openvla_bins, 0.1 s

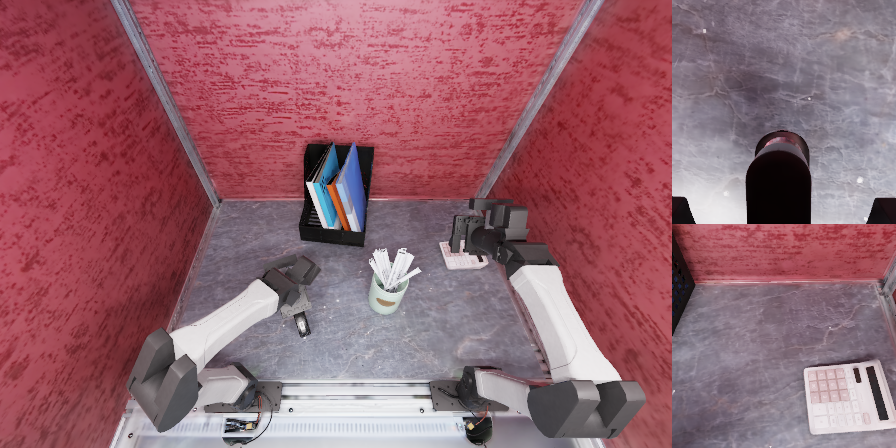R 365 58 771, 0 -20 98, 100 1 0, 73. L -115 256 801, -10 28 96, 94 -30 18, 31. Camera 880, 1 -63 -77

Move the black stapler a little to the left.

130 129 131 125 128 128 252 114 136 130 125 117 115 0
